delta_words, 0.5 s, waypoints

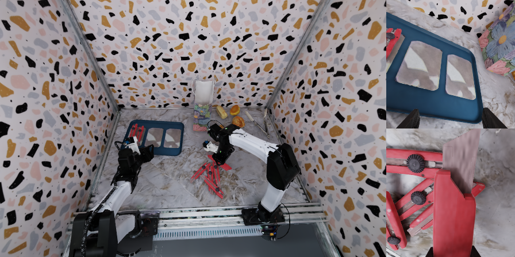R 166 791 392, -1 100 -9, 63 8 78, 32. L -223 738 443, 21 37 90, 88 -48 0, 62. Camera 882, 2 79 62, 100 -3 0

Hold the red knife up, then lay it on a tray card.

R left 34 up 12 away 7 tipaway 7 ccw 35 tipleft 15 close 32 L right 25 down 11 near 31 tipnear 5 ccw 2 tipright 15 open 1
